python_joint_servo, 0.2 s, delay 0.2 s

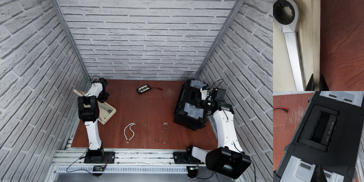R joints -18 68 67 -50 -9 -11, 312 -385 232, 63 -6 -77, -9 -100 0, 0. L joints 4 123 101 -65 -7 -51, 423 350 63, 4 12 -99, 81 -58 -4, 8. Camera -119 65 891, 63 -1 -78, 0 -100 1
right.servo_j([-0.317, 1.187, 1.167, -0.874, -0.157, -0.194])
right.gripper.move(0.000)
left.servo_j([0.065, 2.146, 1.760, -1.132, -0.127, -0.891])
left.gripper.move(0.008)

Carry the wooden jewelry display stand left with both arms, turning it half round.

right.servo_j([-0.324, 1.170, 1.196, -0.888, -0.171, -0.199])
left.servo_j([0.093, 2.287, 2.065, -1.346, -0.209, -1.253])
left.gripper.move(0.000)
